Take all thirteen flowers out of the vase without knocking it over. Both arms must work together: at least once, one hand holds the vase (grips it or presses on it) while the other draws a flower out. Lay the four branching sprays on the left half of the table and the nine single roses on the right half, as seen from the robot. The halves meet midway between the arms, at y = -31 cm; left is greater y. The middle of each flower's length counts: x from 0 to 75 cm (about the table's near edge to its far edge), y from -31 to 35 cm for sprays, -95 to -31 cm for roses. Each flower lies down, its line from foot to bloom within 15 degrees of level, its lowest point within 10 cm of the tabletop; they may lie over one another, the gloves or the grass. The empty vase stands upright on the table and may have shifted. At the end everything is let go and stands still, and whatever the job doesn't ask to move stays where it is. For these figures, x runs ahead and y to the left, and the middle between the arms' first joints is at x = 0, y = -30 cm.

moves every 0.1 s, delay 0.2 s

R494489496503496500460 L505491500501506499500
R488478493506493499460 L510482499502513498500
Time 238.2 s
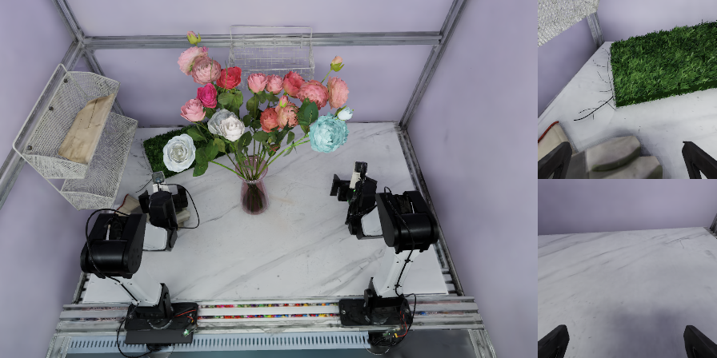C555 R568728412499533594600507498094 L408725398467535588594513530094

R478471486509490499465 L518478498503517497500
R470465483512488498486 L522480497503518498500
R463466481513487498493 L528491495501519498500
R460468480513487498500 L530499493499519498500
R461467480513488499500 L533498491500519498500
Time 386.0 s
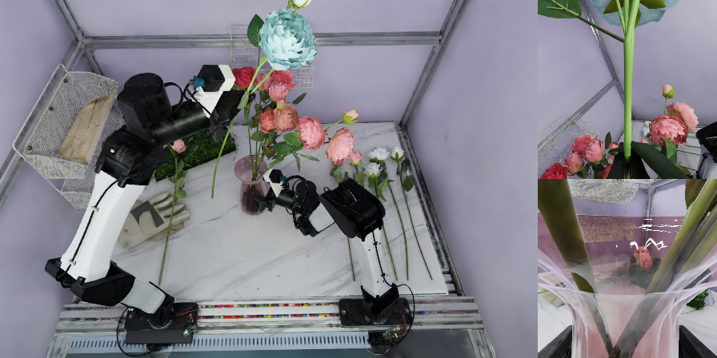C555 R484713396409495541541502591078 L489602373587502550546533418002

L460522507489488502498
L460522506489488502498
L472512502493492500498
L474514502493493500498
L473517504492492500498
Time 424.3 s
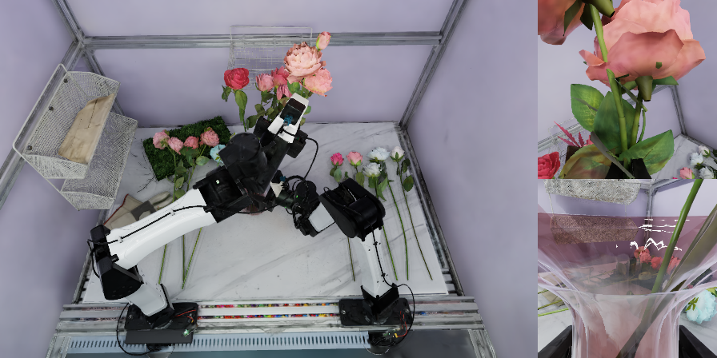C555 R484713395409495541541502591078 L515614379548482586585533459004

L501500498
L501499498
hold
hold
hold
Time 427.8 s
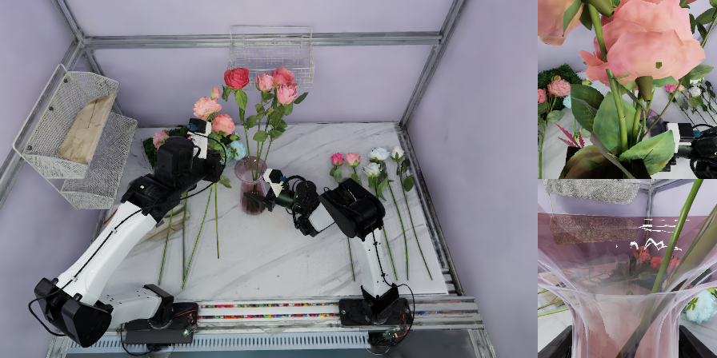C555 R484713396409495541541502591078 L463665387539548579592479467004

L486539498484505500497
L485540499484505501497
L479545502482505501497
L484536499485504501497
L487534498486505500497
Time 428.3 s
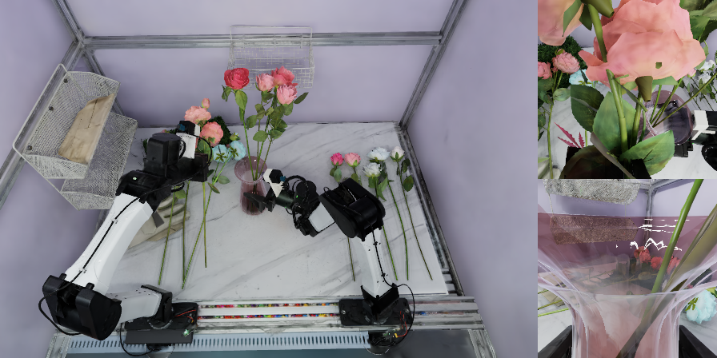C555 R484713396409495541541502591078 L455676390539560570592474471004

L486533498486506500497
L480537502484505500497
L485528501487505500497
L488525500488506500497
L488524501489507500497
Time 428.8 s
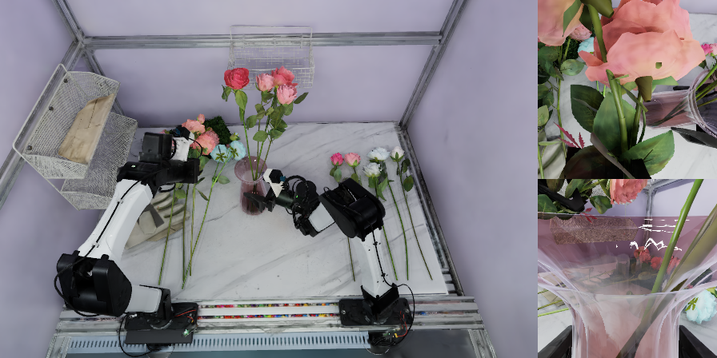C555 R484713396409495541541502591078 L446693393538575554592471475004

L483531504487506500497
L488526500489505500497
L489528498489505500497
L490527499490506500497
L486533503489506500497
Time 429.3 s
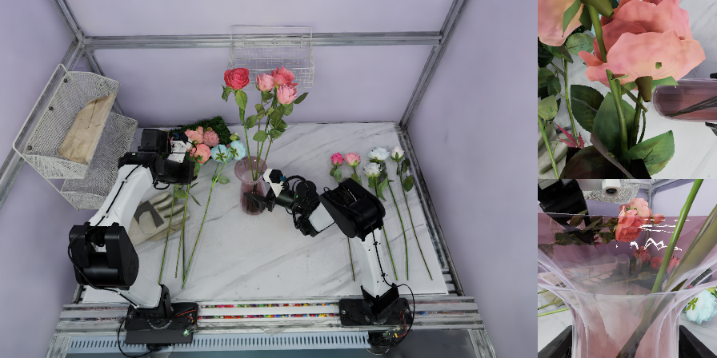C555 R484713396409495541541502591078 L441703395538583542592470475004

L489527501490504499497
L492529498490504499497
L493527498492504499497
L493529500492504499497
L494522499493503498497
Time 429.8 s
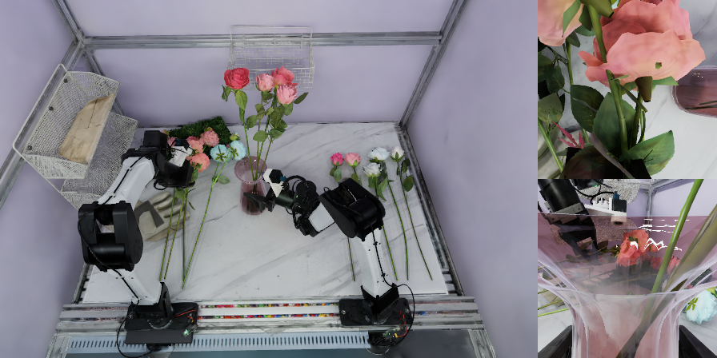C555 R484713396409495541541502591078 L436716398537588530592470474004

L496518499495502498497
L497514499497502498497
L498515499497501498497
L497516499497501498497
L498514497497500497497
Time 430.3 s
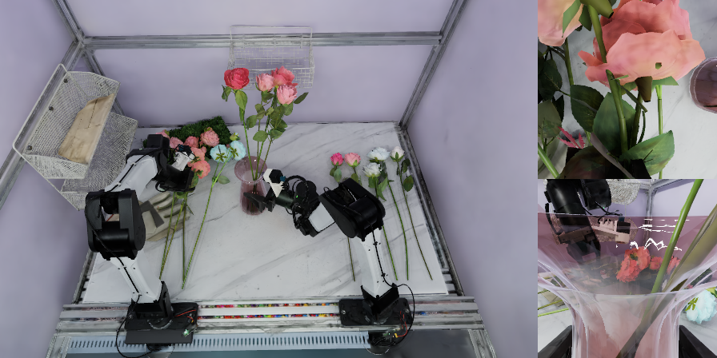C555 R484713396409495541541502591078 L435725398537590523591469473004

L498512496497500497497
L498513494497500497497
L499515493496500497497
L500516492495500497497
L500516491495499497497
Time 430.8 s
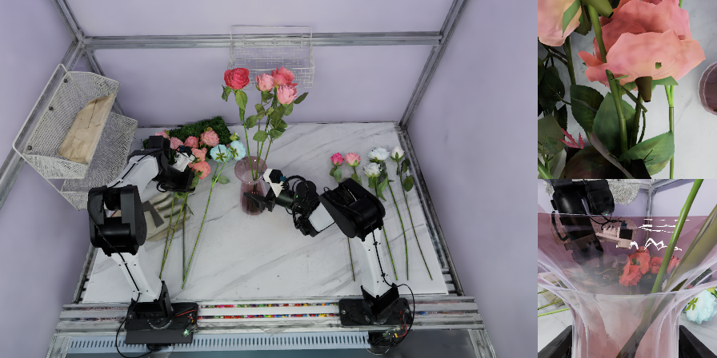C555 R484713396409495541541502591078 L434728400537590523591470472004

L500513490496499497497
L500510490496499497497
L500508490496499497497
L500507491496499497497
L500507491496499497497
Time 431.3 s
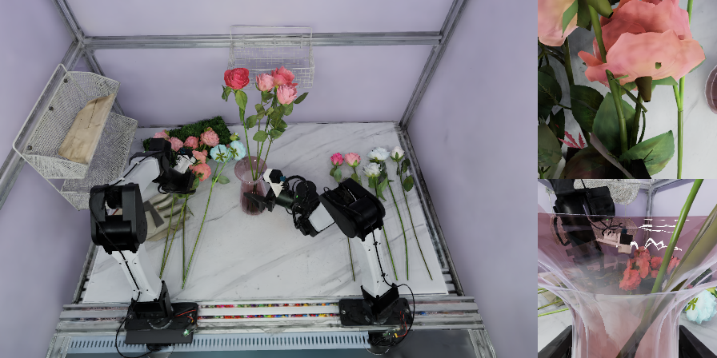C555 R484713396409495541541502591078 L434730400537590523591470473004

L500507490496499497497
L500506491496499497497
L501503494497500498497
L502501496
L502501496
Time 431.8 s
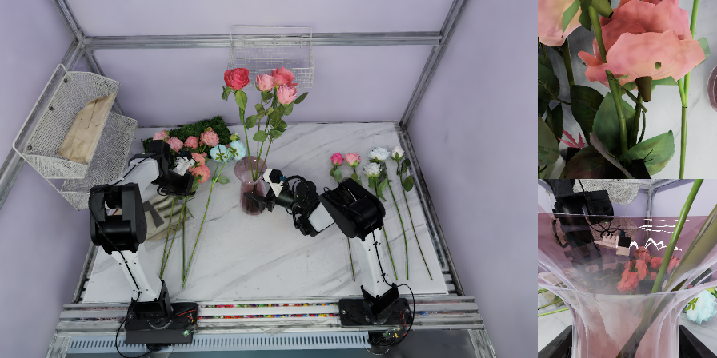C555 R484713396409495541541502591078 L434731399538590521591468474004

L501501497
L501501497
L500501498
hold
hold
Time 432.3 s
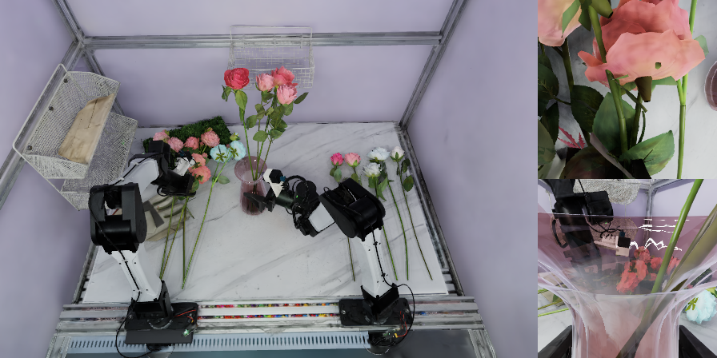C555 R484713396409495541541502591078 L434731398539590520591466474004

hold
R500501500499500500517 L500500500500500500523
R500502500499500500517 L500500500500500500523
R501507499497500499512 L500500501500500500516
R503527498490500494500 L500499502
R509538496486500491500 L495487499503501499500
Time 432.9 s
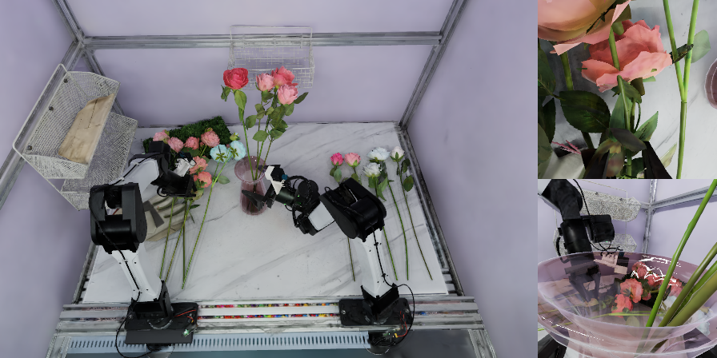C555 R484703396410483540541494591094 L434732397539590519591466475025

R514540494484500489500 L491474496505501499500
R525539488483500487500 L491461490512502497500
R533538484482499486500 L495449487519502496500
R527542487481499486500 L500455488518503496500
R527545485479498483500 L508468493519503496500
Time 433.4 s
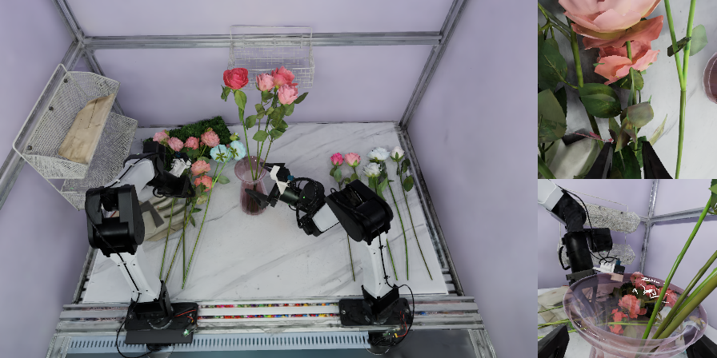C555 R492697392411481541543491590094 L431724393541588525590466472025

R529550483476498479500 L514483497519503496500
R531552481474498477500 L515490495517502496500
R527545483471502485493 L520486499521503494500
R521545484467506493493 L524482504526503493500
R512541490463509497486 L526483504526504492540
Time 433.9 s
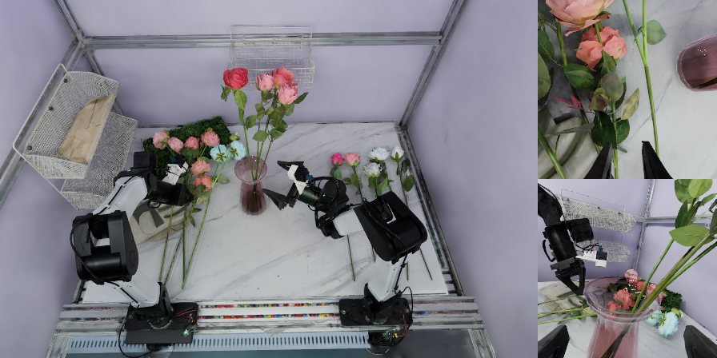C555 R503690388411486544546487588091 L434722387546582535587466465025

R505529499462511500486 L525482506525505492540
R500522504465511501486 L521480511523504492540
R503521507464513502486 L522479510524505491530
R505523511462515503486 L524479507525507490519
R508527511461517504486 L526477504527509489505
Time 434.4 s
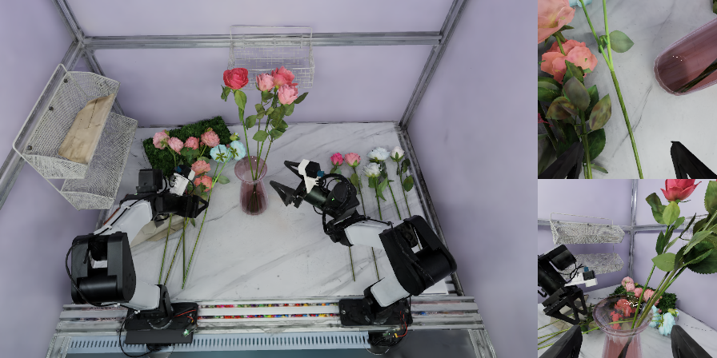C555 R506678384417483554554505584066 L443723384554569548582467454088

R508530512461518504486 L526473505528511489500
R502542519462517502486 L525469506529512489500
R495550527463515499491 L525466506530514489500
R494558526468511495500 L523465505531515488500
R495564521472507491500 L522466503530516489500
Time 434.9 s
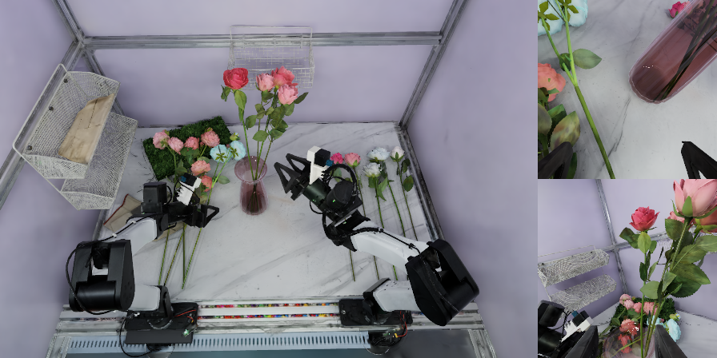C555 R508665385431479569562532572042 L451722382567551554572470438093

R496569514475504489500 L521467502529517489500
R494567511477502488500 L519466501530518490500
R493564509479500488500 L518465502529517491500
R493564508479500487500 L516467502528515493500
R494559506481500488500 L513470501524512495500
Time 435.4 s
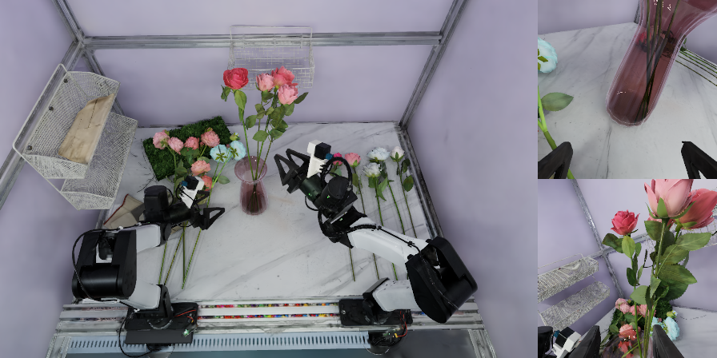C555 R508668389436484575565541564041 L458716382583525549554481418093

R497546502485500490500 L511475501519508496500
R498536500488499492500 L511480501515506497500
R500529500491499493500 L512484502512505497500
R500523499493499494500 L511486503511504497500
R500517499495499496500 L511486504510503497500
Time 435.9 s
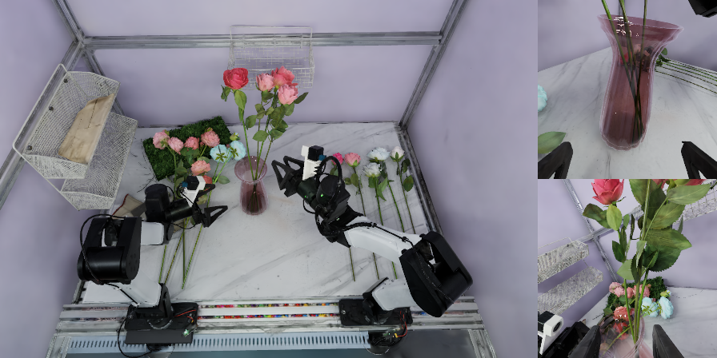C555 R507677390435496576568543560041 L461712383588515545547491412093

R500509500497500497500 L508485504510502498500
R500503500 L505485503509501499500
L502485503508500499500
R500496500 L502487503506500499500
R499495500 L502487503506500499500
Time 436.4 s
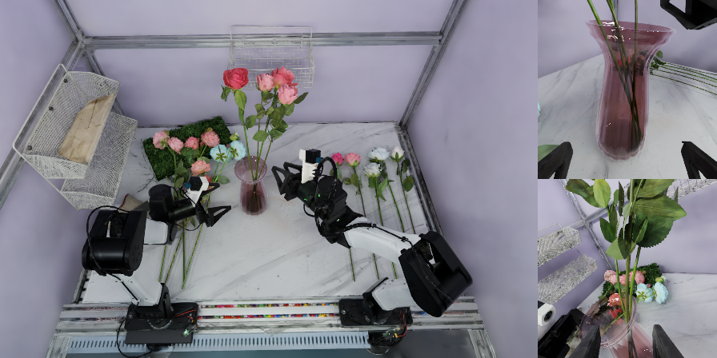C555 R507682390435504576570544557041 L464711383589512543544494411093

R500495500 L502488502506500499500
R500495500 L502489502505500499500
R500495500 L501492502504500500500
R500496500 L500494502
R500495500 L500496502
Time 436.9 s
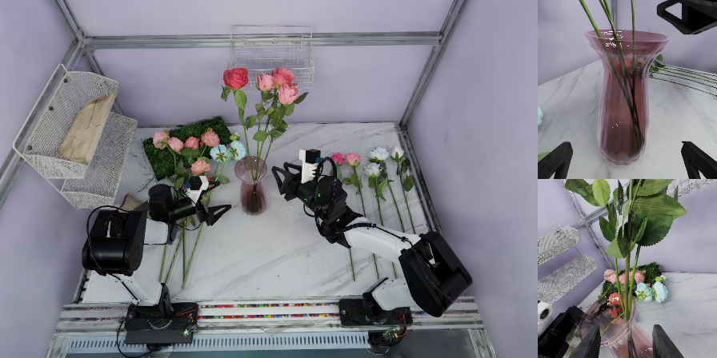C555 R507682390435504576570544557041 L464709383590510543544497410093

R500496500 L500496501
R500496500 L500497501
R500496500
R500496500
R499496500 L500502500
